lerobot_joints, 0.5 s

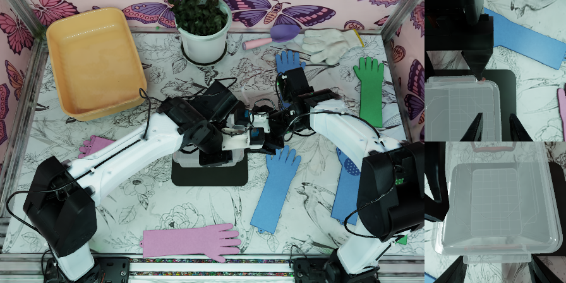R joints 17 108 73 -42 -38 -70, 334 -93 85, -1 65 -76, 100 3 1, 69. L joints -45 110 90 -51 18 42, 271 -38 123, -1 -44 -90, -100 -1 1, 32. Camera 5 5 864, 38 0 -93, 0 -100 1
{"right_j1.pos": 17.4, "right_j2.pos": 107.6, "right_j3.pos": 72.7, "right_j4.pos": -41.9, "right_j5.pos": -37.8, "right_j6.pos": -69.9, "right_grip.pos": 76, "left_j1.pos": -44.5, "left_j2.pos": 109.8, "left_j3.pos": 89.5, "left_j4.pos": -51.4, "left_j5.pos": 18.3, "left_j6.pos": 41.8, "left_grip.pos": 35}

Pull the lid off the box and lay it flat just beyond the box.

{"right_j1.pos": 17.4, "right_j2.pos": 107.6, "right_j3.pos": 72.7, "right_j4.pos": -41.9, "right_j5.pos": -37.8, "right_j6.pos": -69.9, "right_grip.pos": 61, "left_j1.pos": -44.5, "left_j2.pos": 110.0, "left_j3.pos": 86.4, "left_j4.pos": -47.4, "left_j5.pos": 17.6, "left_j6.pos": 40.9, "left_grip.pos": 35}
